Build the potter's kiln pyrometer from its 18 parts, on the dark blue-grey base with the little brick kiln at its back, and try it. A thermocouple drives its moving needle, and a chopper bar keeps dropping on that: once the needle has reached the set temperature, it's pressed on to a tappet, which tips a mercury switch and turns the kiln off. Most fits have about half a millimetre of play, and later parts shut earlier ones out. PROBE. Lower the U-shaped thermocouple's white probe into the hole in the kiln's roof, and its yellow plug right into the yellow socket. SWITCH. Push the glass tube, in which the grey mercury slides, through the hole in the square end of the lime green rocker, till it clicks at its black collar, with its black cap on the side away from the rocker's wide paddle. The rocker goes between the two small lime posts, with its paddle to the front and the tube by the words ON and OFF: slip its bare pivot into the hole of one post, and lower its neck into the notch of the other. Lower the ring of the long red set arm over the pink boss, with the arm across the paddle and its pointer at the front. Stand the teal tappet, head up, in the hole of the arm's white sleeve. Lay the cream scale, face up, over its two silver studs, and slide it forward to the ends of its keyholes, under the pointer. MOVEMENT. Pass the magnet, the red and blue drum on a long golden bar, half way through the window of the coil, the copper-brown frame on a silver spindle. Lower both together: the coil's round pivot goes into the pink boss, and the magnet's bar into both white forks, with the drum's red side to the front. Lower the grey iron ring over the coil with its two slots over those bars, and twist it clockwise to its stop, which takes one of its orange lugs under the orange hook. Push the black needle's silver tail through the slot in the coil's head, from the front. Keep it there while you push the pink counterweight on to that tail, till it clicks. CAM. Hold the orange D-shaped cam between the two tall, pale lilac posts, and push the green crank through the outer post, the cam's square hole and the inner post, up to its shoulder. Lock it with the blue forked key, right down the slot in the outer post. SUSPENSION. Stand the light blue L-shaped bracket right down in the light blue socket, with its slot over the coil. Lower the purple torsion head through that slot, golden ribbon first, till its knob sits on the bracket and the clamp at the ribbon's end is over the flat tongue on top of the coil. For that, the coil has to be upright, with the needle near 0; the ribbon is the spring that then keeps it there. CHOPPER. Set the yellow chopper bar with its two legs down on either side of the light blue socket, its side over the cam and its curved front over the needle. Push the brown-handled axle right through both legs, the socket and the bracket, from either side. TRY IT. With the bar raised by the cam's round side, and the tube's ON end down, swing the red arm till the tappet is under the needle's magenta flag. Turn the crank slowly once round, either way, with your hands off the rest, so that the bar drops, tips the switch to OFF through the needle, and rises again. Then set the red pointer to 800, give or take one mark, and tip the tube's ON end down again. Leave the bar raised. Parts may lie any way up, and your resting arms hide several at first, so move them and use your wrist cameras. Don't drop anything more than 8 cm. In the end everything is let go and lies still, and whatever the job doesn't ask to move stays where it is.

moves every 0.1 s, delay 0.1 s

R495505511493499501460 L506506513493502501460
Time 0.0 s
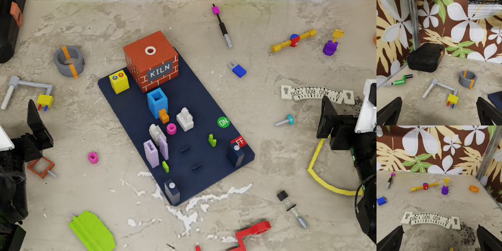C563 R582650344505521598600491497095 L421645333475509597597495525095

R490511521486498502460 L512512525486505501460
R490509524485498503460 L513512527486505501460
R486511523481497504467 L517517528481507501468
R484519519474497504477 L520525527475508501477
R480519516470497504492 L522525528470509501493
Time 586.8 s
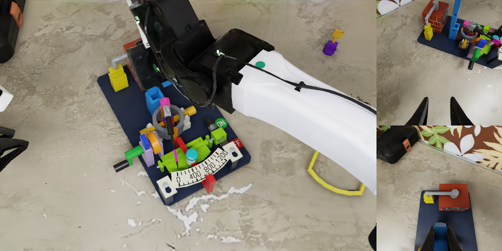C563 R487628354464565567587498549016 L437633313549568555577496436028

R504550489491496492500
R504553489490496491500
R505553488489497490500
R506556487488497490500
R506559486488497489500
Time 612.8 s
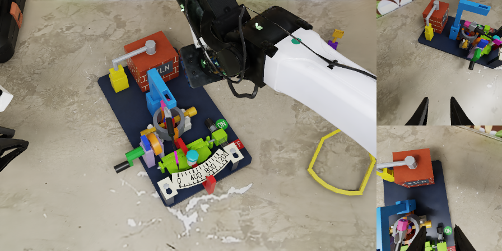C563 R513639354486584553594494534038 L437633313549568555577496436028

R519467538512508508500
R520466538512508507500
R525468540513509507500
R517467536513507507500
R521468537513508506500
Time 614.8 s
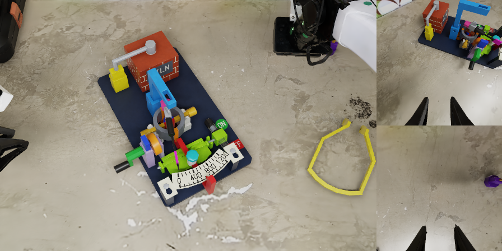C563 R560654377506589545600496495038 L437633313549568555577496436028

R531471533515507501500
R533471533515507501500
R539473534515508501500
R530470532515506501500
R534471532516507500500
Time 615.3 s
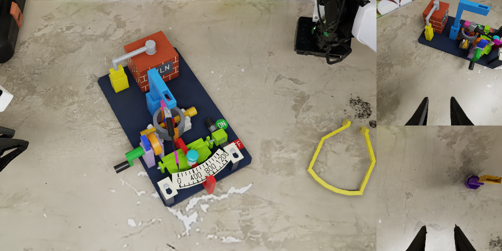C563 R573659379509590542599497485038 L437633313549568555577496436028

R532469533516507500500
R533470533516507499500
R527471532516505499500
R522474529515504499500
R515475528514503499500
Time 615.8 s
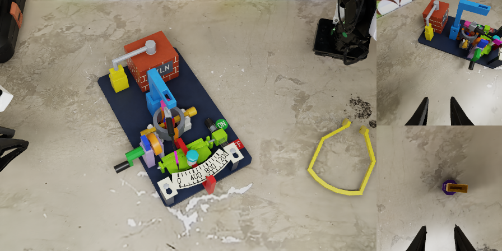C563 R584663380512591539597497477038 L437633313549568555577496436028

R509477527513502499500
R508478526513501499500
R509476526513501499500
R510473527514502498500
R510474526514502498500
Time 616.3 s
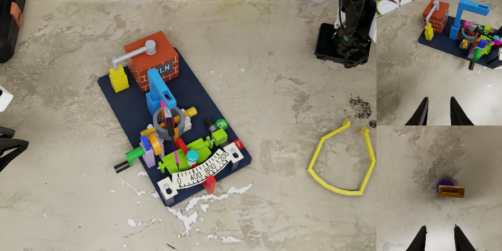C563 R585667380512592537597497476038 L437633313549568555577496436028

R509475526513502498500
R510475526513502498500
R510473526513502498500
R509470526514502498500
R508467527515502498500
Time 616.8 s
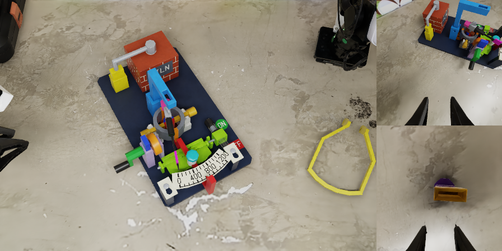C563 R586670380512593535597496476038 L437633313549568555577496436028

R508465527515501498500
R508466527515501498500
R508466527515501498500
R507467525514501498500
R505471521512501498500
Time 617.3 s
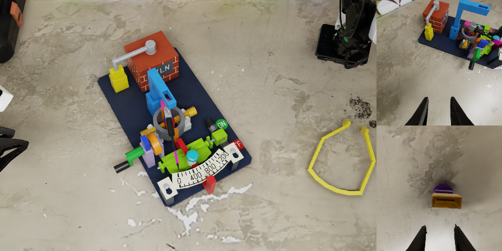C563 R587669382512591539597497475038 L437633313549568555577496436028

R503478513509501498500
R502484506505500499500
R501488502503500499500
R501490500
R500493500
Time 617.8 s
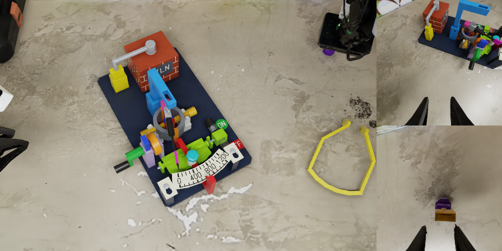C563 R587665387513588546597498474038 L437633313549568555577496436028

R500497499
hold
R500502498
R500503498
R500502498
R500502498
R500502499
R500502499
R500502498
R500502499
R500502499
R500502499
R504510502500504500510
R509519506500509499510
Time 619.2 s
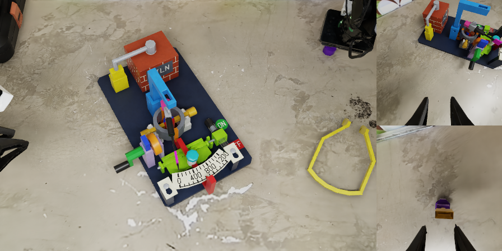C563 R588662387514587547597498474038 L437633313549568555577496436028

R509518506500508499506
R507525509499506499500
R505531511499502500500
R503535512
R502530510
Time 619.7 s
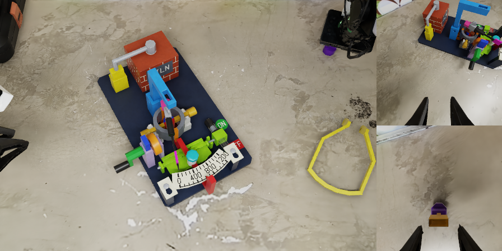C563 R590664388517586547595497470047 L437633313549568555577496436028

R501526510499500501500
R501523509
R501524510
R500524509498499501500
R499518508
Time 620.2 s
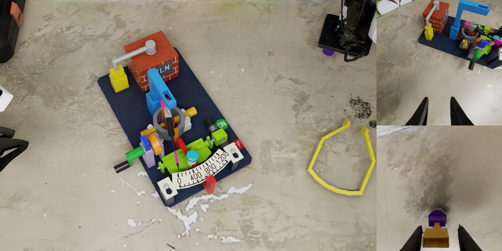C563 R591669390518587547595497469047 L437633313549568555577496436028

R499512507500499501500
R499511504
R498513503
R498513503
R498513503
R498513503
R498513503
R498513502
